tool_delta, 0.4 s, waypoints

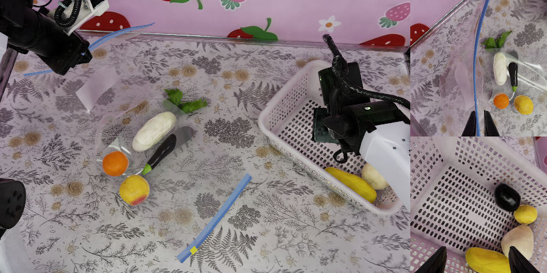R 298 682 395, 31 83 47, 95 -24 -19, 65. L -205 528 447, 31 87 39, 72 5 -69, 8. Camera 839, 2 88 48, 100 -2 0

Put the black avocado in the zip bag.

R514578527498504474503 L500500500500500500492
